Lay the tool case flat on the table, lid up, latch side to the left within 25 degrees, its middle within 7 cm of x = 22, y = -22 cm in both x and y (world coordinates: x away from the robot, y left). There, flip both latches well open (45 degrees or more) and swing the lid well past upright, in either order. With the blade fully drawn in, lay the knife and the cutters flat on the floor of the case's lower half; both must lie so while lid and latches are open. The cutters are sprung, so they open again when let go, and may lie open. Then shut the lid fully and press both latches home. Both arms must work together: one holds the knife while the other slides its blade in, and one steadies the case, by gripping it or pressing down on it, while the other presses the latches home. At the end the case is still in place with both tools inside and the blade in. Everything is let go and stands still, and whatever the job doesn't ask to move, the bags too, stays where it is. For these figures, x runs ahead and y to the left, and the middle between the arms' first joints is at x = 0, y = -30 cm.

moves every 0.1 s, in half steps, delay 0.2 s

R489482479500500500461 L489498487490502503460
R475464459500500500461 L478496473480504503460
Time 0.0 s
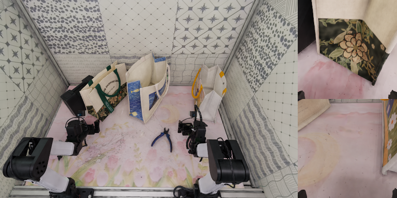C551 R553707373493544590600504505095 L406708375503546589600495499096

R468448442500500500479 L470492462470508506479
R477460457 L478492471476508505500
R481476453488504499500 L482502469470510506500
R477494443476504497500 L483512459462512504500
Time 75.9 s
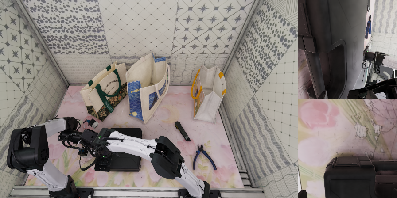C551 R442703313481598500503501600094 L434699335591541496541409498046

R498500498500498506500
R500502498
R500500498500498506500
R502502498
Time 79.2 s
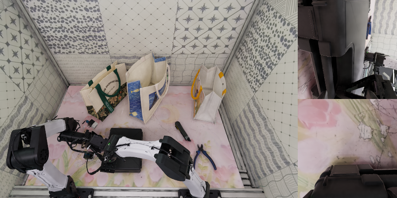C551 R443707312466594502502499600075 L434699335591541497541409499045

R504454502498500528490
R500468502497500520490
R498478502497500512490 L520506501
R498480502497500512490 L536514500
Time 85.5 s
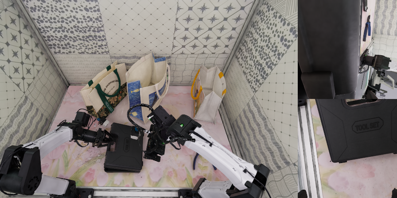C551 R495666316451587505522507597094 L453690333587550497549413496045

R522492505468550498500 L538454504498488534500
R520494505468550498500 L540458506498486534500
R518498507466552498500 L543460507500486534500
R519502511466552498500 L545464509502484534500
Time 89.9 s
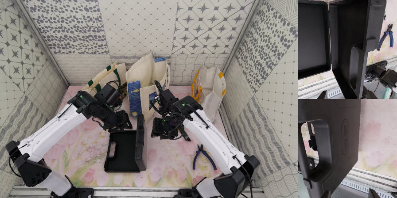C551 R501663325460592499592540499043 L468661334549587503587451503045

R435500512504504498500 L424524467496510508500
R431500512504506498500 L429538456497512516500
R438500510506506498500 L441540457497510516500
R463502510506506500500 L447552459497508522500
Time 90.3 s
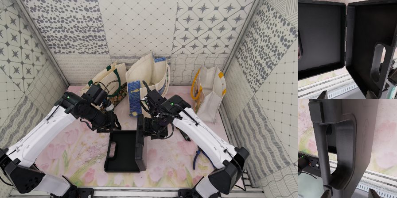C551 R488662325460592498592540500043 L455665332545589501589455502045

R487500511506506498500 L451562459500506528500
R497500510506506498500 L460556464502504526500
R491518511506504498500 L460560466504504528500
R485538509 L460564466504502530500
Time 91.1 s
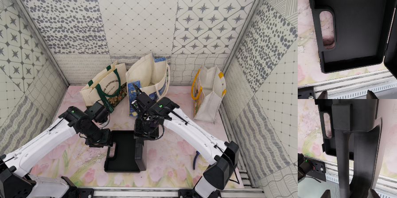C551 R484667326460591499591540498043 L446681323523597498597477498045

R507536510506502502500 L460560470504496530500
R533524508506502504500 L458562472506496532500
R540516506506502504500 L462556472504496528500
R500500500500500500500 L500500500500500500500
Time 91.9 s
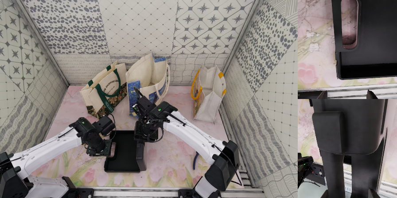C551 R483672327459591498591541496043 L442693317507600500600493497045

L487510487494500506500
L487510487494502506500
R514500499504500500500 L487510487494502506500
R530498500 L487510487494502504500
R554502501508500504500 L489508489496500504500
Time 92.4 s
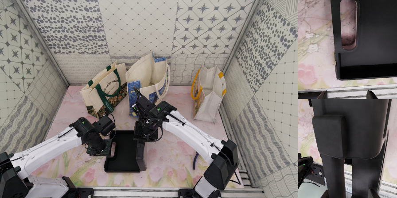C551 R483672327459591498591541496043 L442694317506600499600494497045

R574506500512498507500 L492504493
R582510497511498513500 L496500494
R576510497509496515500 L498498498
R566518498507494520500
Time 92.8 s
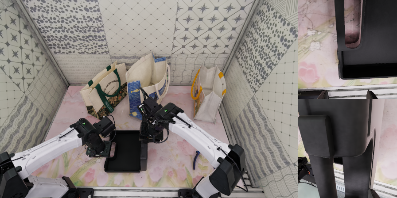C551 R495674327457590502590543494043 L441695316505600497600495497045

R558524498507492522500
R556532495505490522500
R550532495507488522500
R546536495507488522500
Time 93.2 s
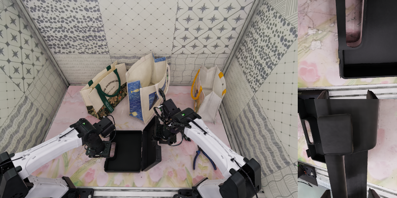C551 R507679327451587502587549492043 L440695316504600497600495497045

R542538495509488521500
R538542494509488521500
R534546494509488521500
R530550494509488523500
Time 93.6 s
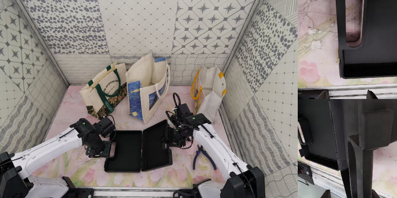C551 R515686327446584502584554492043 L440695316504600497600495497045

R526552496509488523500
R520554497511488523500
R516556497509488523500
R510556497509490521500
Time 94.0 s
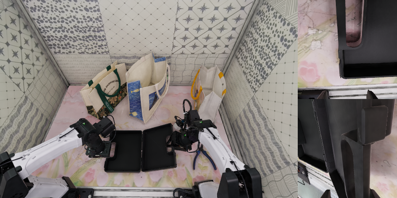C551 R522695327440580502580560492043 L440695316504600497600496497045

R506552498509490519500
R500546498509492519500
R498540498509492519500
R494526498509494515500
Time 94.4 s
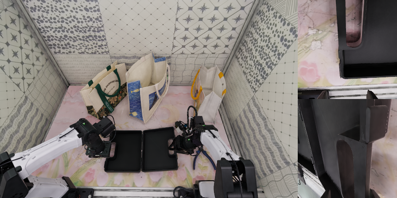C551 R525705327435576502576565495043 L440695316504600497600495497045

R492522498509494515500
R492520498507496516500
R492524496505498516500
R492516494505498514500
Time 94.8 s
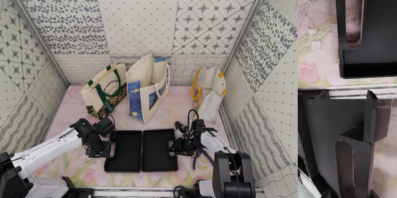C551 R526709327433574502574567497043 L440694316504600497600495497045

R490510497505498514500
R490510495505498514500
R490514495503498514500
R492514493503498514500
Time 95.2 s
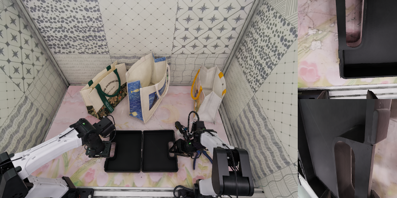C551 R526712327431573503573569497043 L440694316504600497600495497045

R492516493503498512500
R493512488501498510500
R493508486501498510500
R493504488500498508500
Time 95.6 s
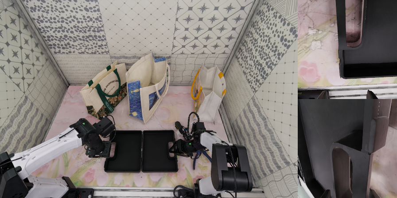C551 R526715328429571503571571498043 L440694316504600497600495497045

R495502486498498508500
R495504484498498508500
R495504484496500508500
R495502486496500506500
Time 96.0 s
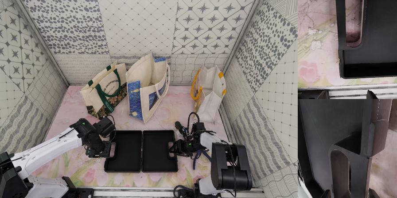C551 R526715328429570504570572500043 L440694316504600497600495497045

R496500492
hold
hold
hold
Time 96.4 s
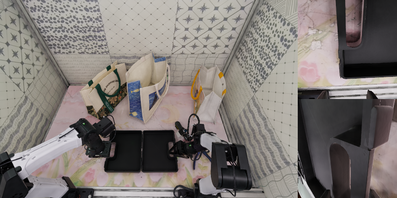C551 R525715326427568503568573499043 L440694316504600497600495497045

hold
hold
R522482497500500498513 L498520508500500502460
R544464495500500498513 L499540518500500504460
R558448504503494488508 L497558524502498506476
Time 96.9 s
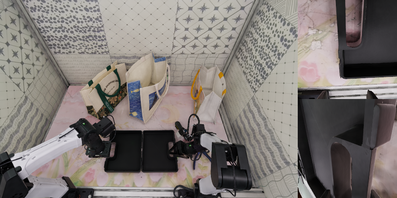C551 R527714326426568503568574497052 L441695316505600498600495497013

R563438512509486475500 L496574526500498508500
R551452515508476463500 L496576530500498508500
R543468509505472454500 L496574536502498506500
R537482514503472448500 L498554528
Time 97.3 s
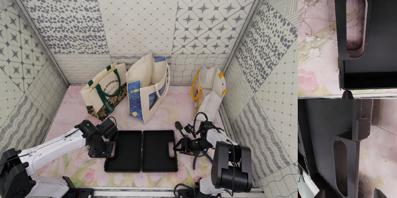C551 R535706331432573504573568503055 L441704319501600498600499498000

R535488520503472444500 L497534518
R538490534505474444500 L499520510
R543492543504474442500 L494516504
R545492555504476442500 L492516500
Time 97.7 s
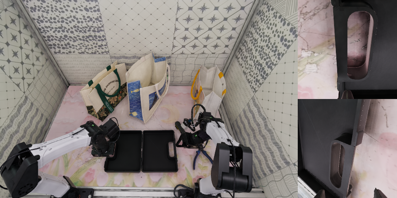C551 R538704335450587499585550517055 L441707322502600500600498499000

R546490563506476442500 L490516499
R546488567507478443500 L492514498
R544488561507480447500 L494510498
R539490554505482454500 L498506498
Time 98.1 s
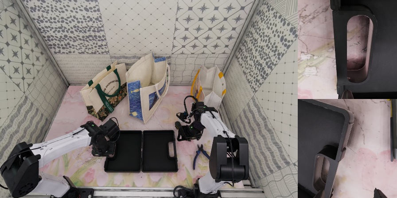C551 R541703344469595497591531528055 L441709322501600500600499498000

R532492534504488466500
R528490528504490470500
R526488526504492474500
R522486531504492474500
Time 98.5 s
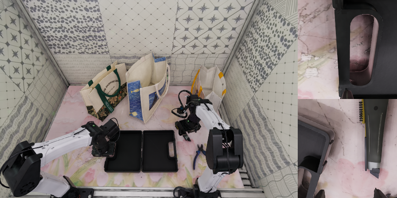C551 R544703351484599497592516535055 L440709322500600499600500498000

R520488531505492476500
R520490527505492478500
R518488525505494480500
R518488525505494480500
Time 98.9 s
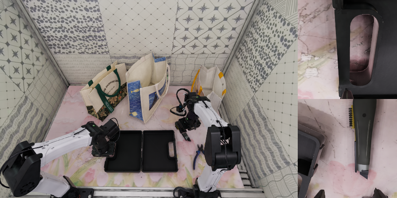C551 R546702354492600498592509539055 L440709322500600499600500498000

R516486527505494480500
R513488521503494484500
R513490515503496486500
R511490509503498488500
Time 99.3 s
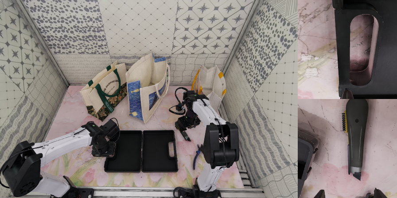C551 R547702357496600498591505541055 L440709322500600499600500498000

R511490509503498490500
R509490509503498490500
R509490509503498490500
R506492508504500492500
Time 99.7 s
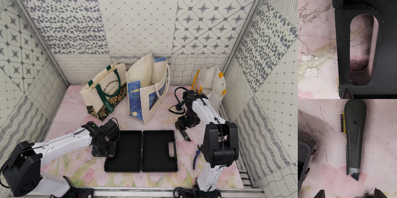C551 R547701357497600498591503542055 L440709322500600499600500498000

R506494506
R504498502
hold
hold
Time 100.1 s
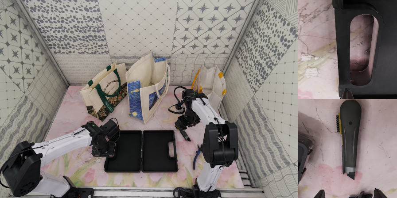C551 R548700358501600500591499543055 L440709322500600499600500498000

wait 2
L500504500
L498510500
L498514500
L500516502
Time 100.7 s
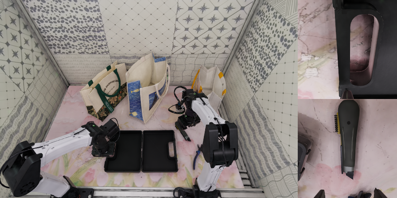C551 R548700358501600500591499542055 L440710322500600499600500498000

L502516506
L502516506
L502516506
L502516506
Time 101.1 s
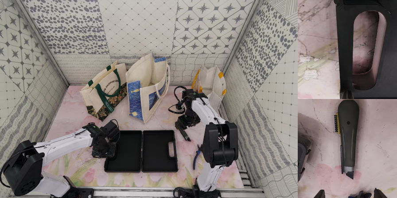C551 R548700358501600500591499542055 L440712321499600498600501498000

L502516508
L500500500500500500500
hold
L500498500
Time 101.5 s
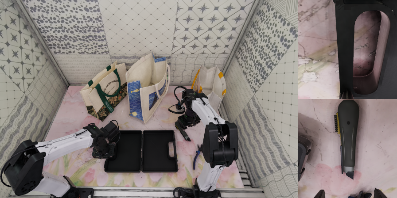C551 R548700358501600500591499542055 L440713321499600498600501498000

L500496500
L500494500
L500492500
L500490500
L500492500
R500528502 L504480494
R500558504498500502500 L507470488504500498500
R500578502 L510472471
R500586498 L516476459506498498500
R500576500 L517486447
R500564504 L510498439
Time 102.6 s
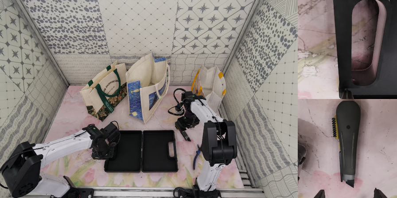C551 R548709358501600498591500542055 L441710318500600500600500497000

R500562504 L503498458498492500500
R500564502 L499496480500492500500
R500550500 L482494495500492498500
R500532498 L466494496
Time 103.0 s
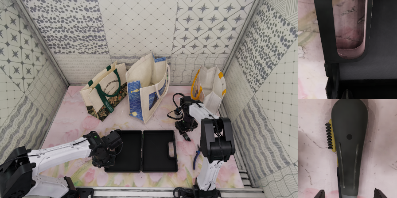C551 R548717359501600499591499542055 L443711311500600500600500496000

R500516498 L452494497
R500512494 L448494497
R501512490 L464494496
R501512488 L477496491498506502500
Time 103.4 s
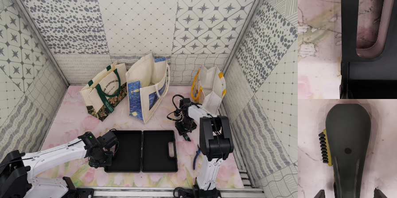C551 R548720360501600500591499542055 L437711311501600501600499501000

R501510488 L485504491498506502500
R500506494 L485512491
L484520493
L484520497
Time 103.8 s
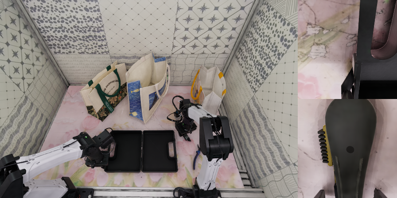C551 R548721359501600499591500542055 L435712311500600500600500499000

L484516501
L482512503
L488504503
L494500502
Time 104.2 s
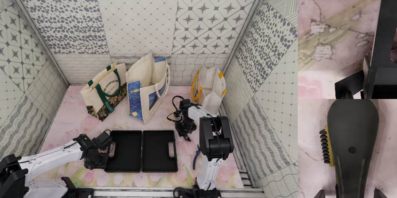C551 R548721359500600499591500542055 L432715310499600499600501500000

L500468502
L500440502
L508426530510502497500
L517424555516502497500
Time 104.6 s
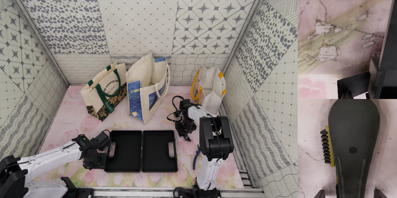C551 R548721359500600499591500542055 L431714310499600499600501499000

L513444553516502501500
L512466561518502503500
L512480571520502503500
L518482591526502502500
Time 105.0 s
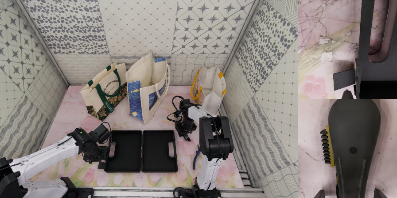C551 R548721359500600499591500542055 L434704317501600507600499499000

L521482579526502498500
L525478587530504496500
L528478592532504496500
L530476604534502496500
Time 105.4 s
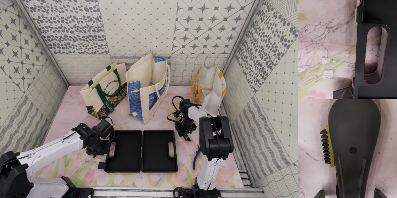C551 R548721359500600499591500542055 L436704328498599516600502499000

L527476588530502496500
L525476581528502496500
L522476573526502496500
L522478571524502497500
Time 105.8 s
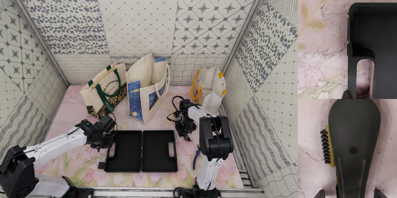C551 R548721359500600499591500542055 L438704338498597526600502499000

L520478563522502495500
L517476557520502495500
L515476551518502495500
L517478547518502497500
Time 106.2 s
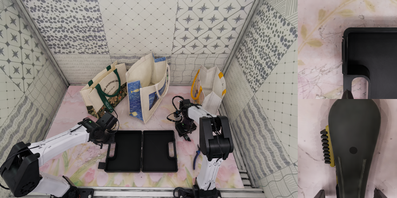C551 R548721359500600499591500542055 L440703343498595531600502499000

L517478545516502497500
L517478545516502497500
L517478545516502495500
L514478539514500495500
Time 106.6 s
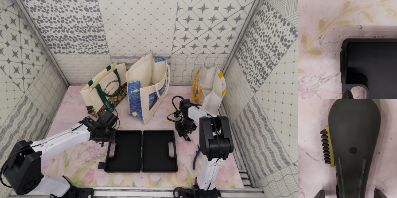C551 R548721359500600499591500542055 L440703346498594534600502498000

L510480531512500495500
L510480527512500495500
L510480525510500497500
L509480523510500497500
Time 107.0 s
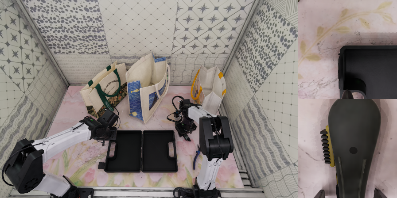C551 R548721359500600499591500542055 L441703348499593536600502499000

L509480523510500497500
L507484520508502498500
L505490514506502498500
L502496508
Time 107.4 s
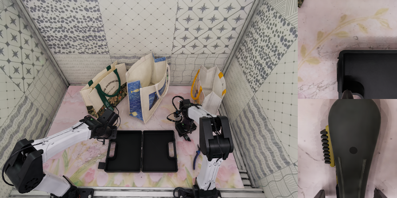C551 R548721359500600499591500542055 L442701350500592538600501499000

L502498504
L500498500
hold
hold
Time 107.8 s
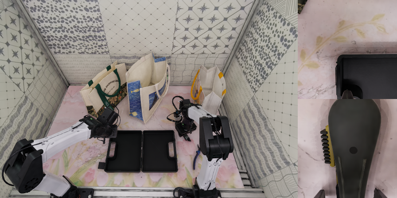C551 R548721359500600499591500542055 L442701351500592540600501498000

R500500500500500500460 L500514500
R500500500500500500460 L502526502
R500500500500500500463 L502540502
R500500500500500500475 L500556496
